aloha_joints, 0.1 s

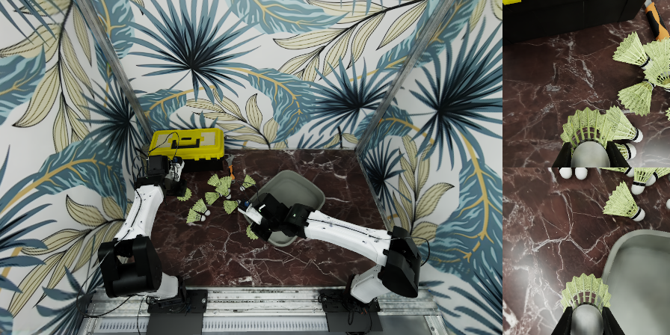R joints 57 91 70 -36 1 -2, 225 36 154, 29 46 -84, 86 -52 1, 24. L joints 8 86 69 -42 9 14, 379 337 167, 52 -8 -85, -14 -99 0, 27. Camera -88 63 897, 62 -2 -79, -1 -100 2
[0.148, 1.501, 1.212, -0.734, 0.153, 0.249, 0.29, 0.990, 1.590, 1.219, -0.633, 0.016, -0.044, 0.27]

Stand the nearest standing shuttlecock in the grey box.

[0.148, 1.501, 1.212, -0.734, 0.153, 0.249, 0.18, 0.879, 1.463, 1.118, -0.678, -0.069, -0.155, 0.16]
